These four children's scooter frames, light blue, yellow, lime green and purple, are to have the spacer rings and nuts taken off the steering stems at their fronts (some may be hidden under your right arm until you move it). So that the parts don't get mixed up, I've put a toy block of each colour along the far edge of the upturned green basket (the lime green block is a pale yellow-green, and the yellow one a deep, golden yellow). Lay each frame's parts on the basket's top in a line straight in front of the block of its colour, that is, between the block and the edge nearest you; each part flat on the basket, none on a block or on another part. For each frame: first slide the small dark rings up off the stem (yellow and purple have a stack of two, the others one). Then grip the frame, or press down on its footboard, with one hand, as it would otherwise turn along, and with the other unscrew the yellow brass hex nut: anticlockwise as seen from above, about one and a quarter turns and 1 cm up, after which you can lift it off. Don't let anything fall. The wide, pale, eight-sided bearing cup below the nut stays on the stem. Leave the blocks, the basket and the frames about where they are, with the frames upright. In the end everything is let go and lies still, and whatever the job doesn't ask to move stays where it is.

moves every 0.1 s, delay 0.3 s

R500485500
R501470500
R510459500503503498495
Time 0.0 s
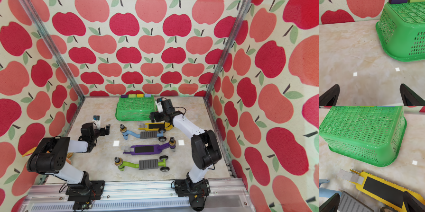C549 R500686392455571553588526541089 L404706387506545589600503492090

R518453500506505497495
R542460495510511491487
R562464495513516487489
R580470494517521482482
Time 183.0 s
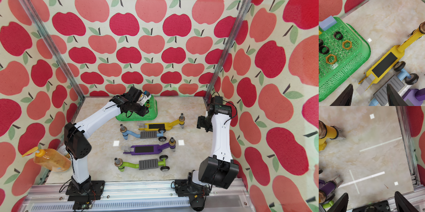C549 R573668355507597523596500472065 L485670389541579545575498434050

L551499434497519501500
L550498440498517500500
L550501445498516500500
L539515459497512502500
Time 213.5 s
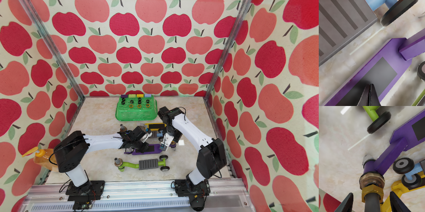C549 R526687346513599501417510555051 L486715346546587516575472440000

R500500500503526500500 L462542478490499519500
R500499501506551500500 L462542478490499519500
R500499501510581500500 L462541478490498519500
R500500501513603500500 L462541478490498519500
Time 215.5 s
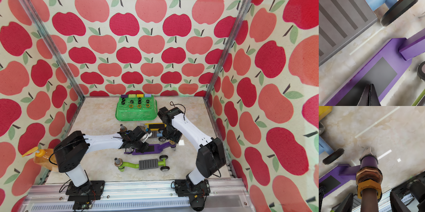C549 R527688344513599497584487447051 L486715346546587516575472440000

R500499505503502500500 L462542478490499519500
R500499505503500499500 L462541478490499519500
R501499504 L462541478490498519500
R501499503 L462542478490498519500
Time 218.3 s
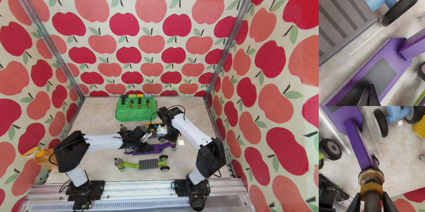C549 R528687347517599502528493596030 L486715346546587516575472440000

R495501496494480504490 L485517491495499509500
R495501496495490504490 L490512494496500507500
R495501495496495504490 L494507497497500505500
R495501495496498504490 L497503499499500504500
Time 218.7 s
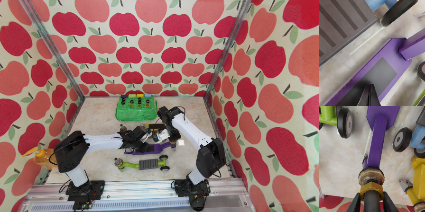C549 R528687348517598503468503595030 L486715346546587516575472440000

R495501495496499504535 L497494499499500503500
R495501495496500504535 L496484499499499503500
R497501496497501503522 L496475499
R500500498 L499465501
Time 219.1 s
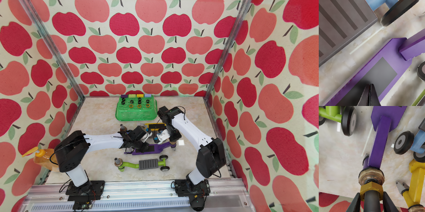C549 R527687348516599503462504592035 L486715346545588515575472440000

R502500499 L502465503
R503500500 L504468505504500497500
R503500501 L504473505505500496500
R503500501 L505476505505500496500
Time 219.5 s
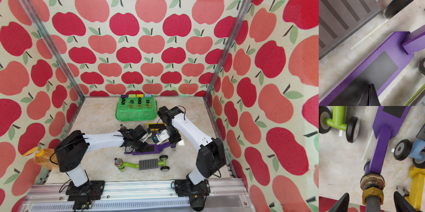C549 R525687346511599500461505592063 L484714344539591511577474442000

R502500502 L507475507506500495500
R502501502 L508475507506500494500
R502501502 L508477508506500494500
R502501501 L506484506504500496500
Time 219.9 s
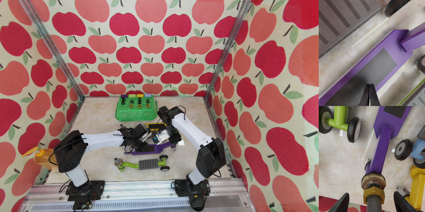C549 R525687346512599499461505592063 L484713344538592510577474442000

L503494504
L501500502
L500502500
L500502500
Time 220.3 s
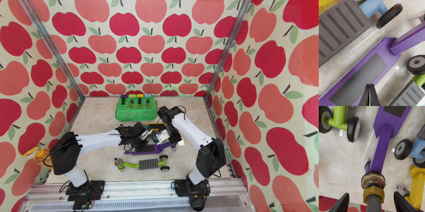C549 R525686346512599499461505592063 L486706345543589514576473441000

L500502500
L500502500
L500502500
L500502500
L500502500
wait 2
L500502500
L499502500
L499502500
L499502500
L499502500
L499502500
R498490500 L499502500
R497479500 L499502499
R496471500502500500500 L499502500
R497469498503500501500 L499502500
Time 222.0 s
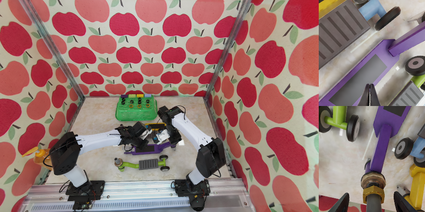C549 R526687346513599499462505592063 L486706345543589514576473440000

R499473494504500501500 L499502499
R498475494506499503500 L499502499
R501476494507502504500
R503475496509505505500
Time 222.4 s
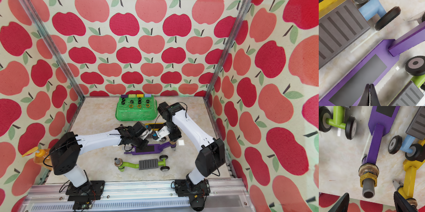C549 R525679348511599502463502593063 L486706345543589514576473440000

R515479499508522506505 L500486500
R527484502507538508505 L500471500
R537488504505551509506 L503453500501500500514
R539491504505556510500 L506439501502501499506
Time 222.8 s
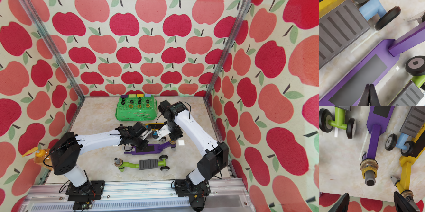C549 R525674347508599507466496594064 L486706345543589514576473440000

R536494502504557511506 L515429499505506499509
R535496501504558511500 L523424496508511499500
R534497502505558511506 L534428494511516499519
R533496503507559511500 L540441494512519502514
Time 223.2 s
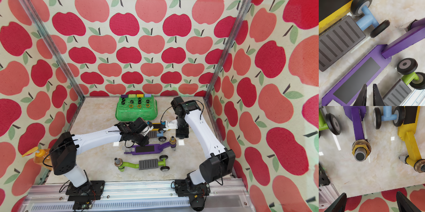C549 R539670350507599510516489598071 L489695347543589515575473440008

R533496504509559512506 L544465495513522504525
R533495506512559511500 L546479497515525505519
R534494509514559511506 L542493497516525504523
R534494511515559510500 L540499498516524502514
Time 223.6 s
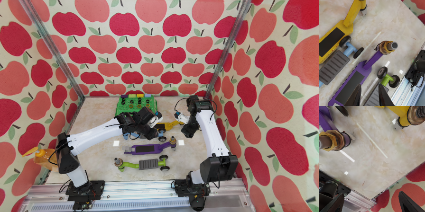C549 R553670351506599508571490570078 L504670348552583520563478425029

R534494513515559510506 L531507498512517501508
R534494514515558509500 L527510500509511500500
R521494513513540506500 L522512502506505498500
R509495511510523504500 L521512503505503497500
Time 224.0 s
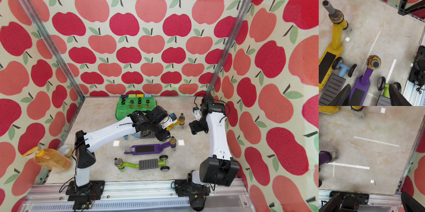C549 R567670352506599514599492514085 L518670348554582518543491410056

R500496510507510502500 L516505503504501496500
R498496508506504502500 L510502502502501497500
R498497507506502501500 L506500501
R498497507505500501500 L504498500
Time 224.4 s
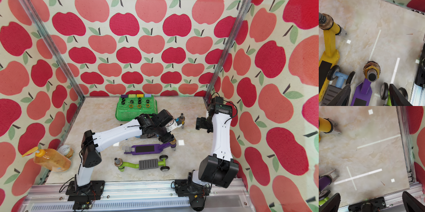C549 R574669353508598518596497474088 L524676348554582518537496407057

R498497506505500500500 L504499500
R499496504504499500500 L503499500
R499497502 L503500500
L502500499
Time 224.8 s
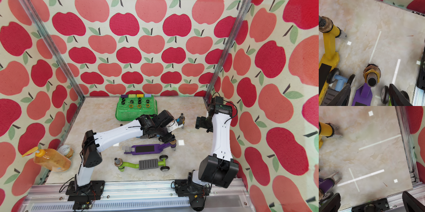C549 R574669354507598520596499471088 L525676348555581519537497407057

hold
hold
hold
hold
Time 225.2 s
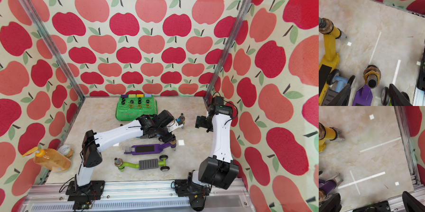C549 R574668355507597523596500471088 L526676349556581519537497407057

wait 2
L501508500
L502516499500499500500
L503523498
L504522498500498499500
L505514500501498498500
L505510502501498497500
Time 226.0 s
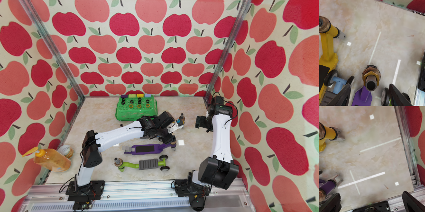C549 R574668355507597523596500471088 L526680348555581519536497407057

L504504503501497497500
L503503503500497498500
L502500502500498498500
L502499502
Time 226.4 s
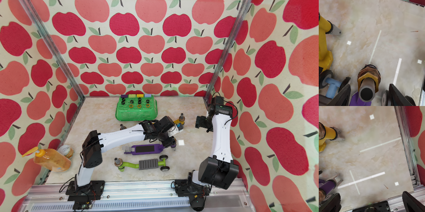C549 R574668355507597523596500471088 L527686347555582519536498407057

hold
hold
hold
L499500500499498500461
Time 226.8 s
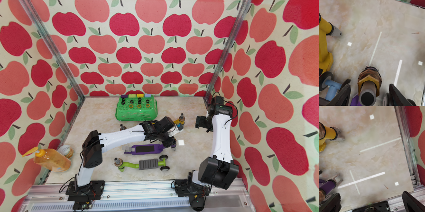C549 R574668355507597523596500471088 L528687348556581520536498407057

L499501500499498500461
L499501500499498500480
L499501500499499500490
L499501500499500500490
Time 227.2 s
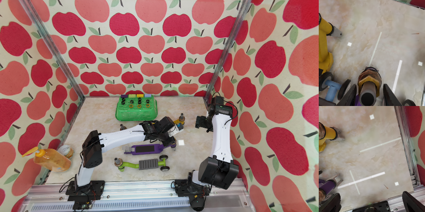C549 R574668355507597523596500471088 L528687348556580520537498407034

L499501500499500500490
hold
hold
hold
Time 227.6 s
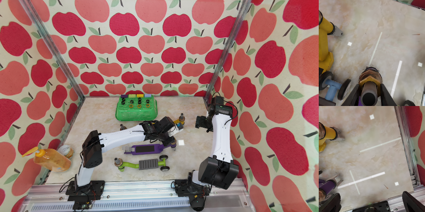C549 R574668355507597523596500471088 L528687348556580521538497408030

hold
L499497499
L498493499
L498491499
L498488499
L498488498
L498487499
L498487499
L499487499
L500487499
L500487499
L500488499
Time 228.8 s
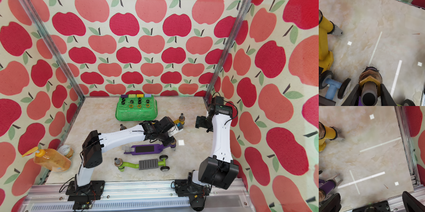C549 R574668355507597523596500471088 L527687348555581521538497408030

L500489500
L501492500
L501493500
L502494500
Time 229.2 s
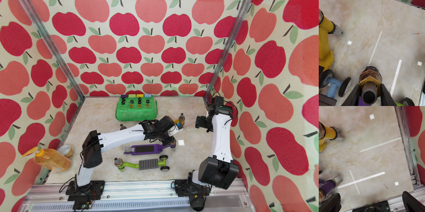C549 R574668355507597523596500471088 L527685348555581520538497408030

L502496500
L502496500
L501496501
L501497501
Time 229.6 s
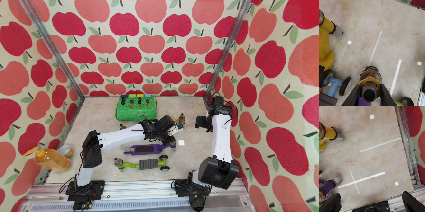C549 R574668355507597523596500471088 L527684348554581520538497408030

L501497500
L501497500
L501497500
L501497500
L501497500
L501497500
L501497501
L501497500
L501497500
L501497500
L501497500
L501497500
L500489500
L499481500
L498472500
L496465500
L487462506501498500490
L475465511500495503490
L452482528498489506490
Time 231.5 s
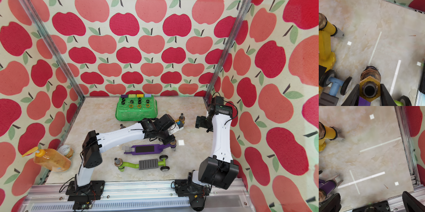C549 R574668355507597523596500471088 L527680348556580520538497408030

L435495544497483508490
L424506554496479509490
L421514555495478510490
L424518553494478510490
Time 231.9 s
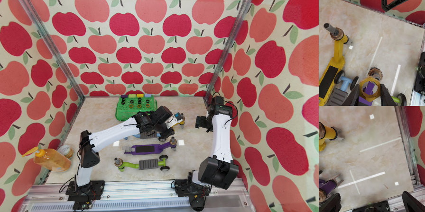C549 R574668355507597523596500471088 L523667353559577525542497409030

L425519551494478510490
L424519551494478509490
L423520550494478509490
L423523549494478508490
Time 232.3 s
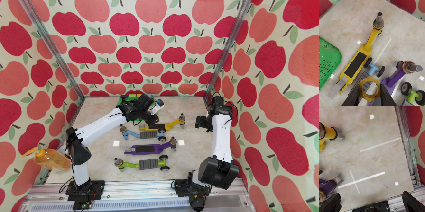C549 R574668355507597523596500471088 L500665372550579536561496421030

L425526548493478508490
L427532547493478508490
L429538548492479508490
L431545550491479508490
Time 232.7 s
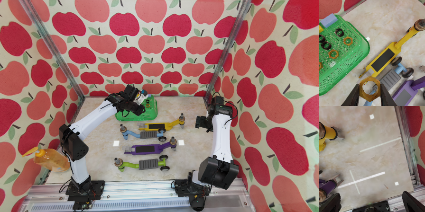C549 R574668355507597523596500471088 L477666391540580545578496438030

L433548553491479508490
L438545549492480507490
L443540544493481507490
L458542530494486506490
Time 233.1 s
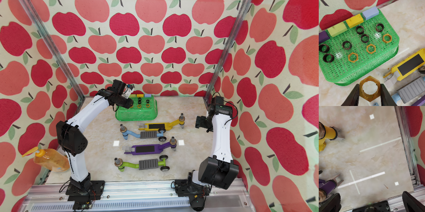C549 R574668355507597523596500471088 L454671406527582550590497456030

L471546518494490505490
L484548506494494504490
L491550502494496504490
L492546501494497504490
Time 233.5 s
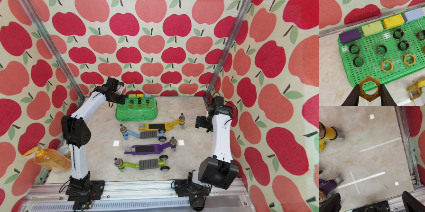C549 R574668355507597523596500471088 L438678420516584552596499472030

L492539501495497504490
L492533502495497503490
L492533500494497504490
L492530499494497504490
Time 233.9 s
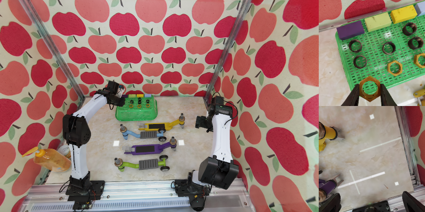C549 R574668355507597523596500471088 L437686421515584552596499473030

L491531497493497504490
L491531496493497504490
L491530496492497504490
L491529496493497504490
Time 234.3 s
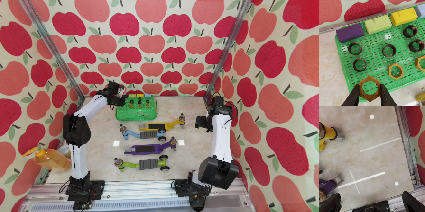C549 R574668355507597523596500471088 L437687422516583553596499473030

L491528496493497504490
L491526496493497504490
L493521497494497503490
L495512497496498502490
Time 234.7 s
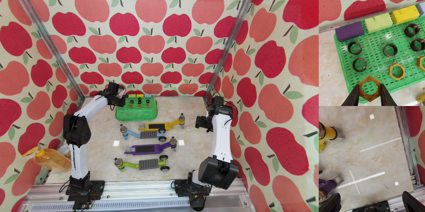C549 R574668355507597523596500471088 L437689422515584553596499474030

L497503496
L499499497
L499498498
L500498498
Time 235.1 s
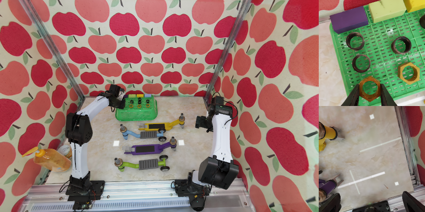C549 R574668355507597523596500471088 L435695421512586549597500476030

L500497499
L501497500
L501497500
L501497500
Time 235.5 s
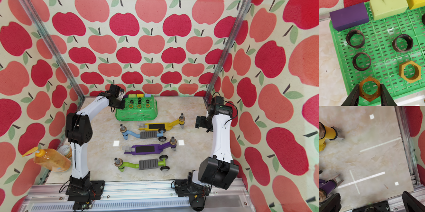C549 R574668355507597523596500471088 L435695421511587548597501476030

L501497500
L501497500
L501497500
L501497500
L501497500
L500497500
L501497500
L500497501
L501497501
L501496501
L500497501501500500506
L500497501
L500497501
L501497501
L500497501
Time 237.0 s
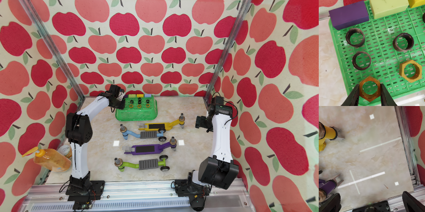C549 R574668355507597523596500471088 L435696420511587547597501476030

L500497501501500500517
L500497501501500500517
L500497501501500500511
L500499501
hold
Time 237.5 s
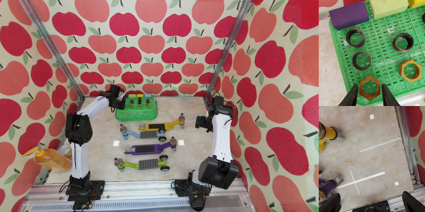C549 R574668355507597523596500471088 L435695420511587548597501476040

hold
L500488500
L500474500
L499462495500500500505
L497460489499500500505
L494470476498500500516
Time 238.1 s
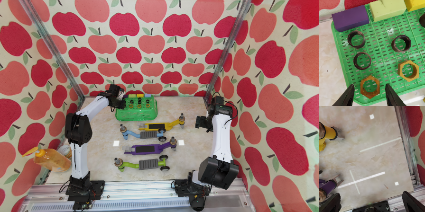C549 R574668355507597523596500471088 L435693421511587549597501476046

L492474468498500500514
L491475462499500500523
L490477458500500500516
L491484462499501500518
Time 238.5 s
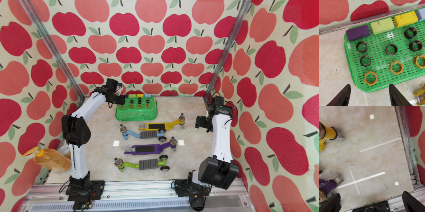C549 R574668355507597523596500471088 L434679419512584553597501477060

L492490468499500500510
L496499481498500501506
L498508490496500501500
L499513496495500501500
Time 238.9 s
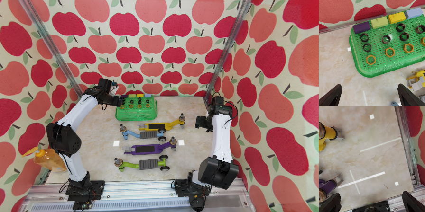C549 R574668355507597523596500471088 L432668408513582556597501477086

L499514496495500501500
L500514496495501501500
L500514496495501501500
L500513497495500501500
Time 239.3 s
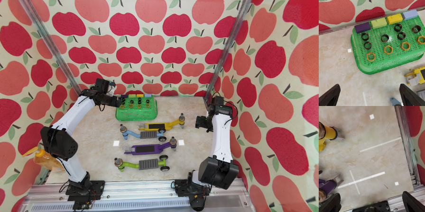C549 R574668355507597523596500471088 L431666405513581558597501477089

L500512498496500501500
L500510499497500501500
L500509500
L501507501
L501504501
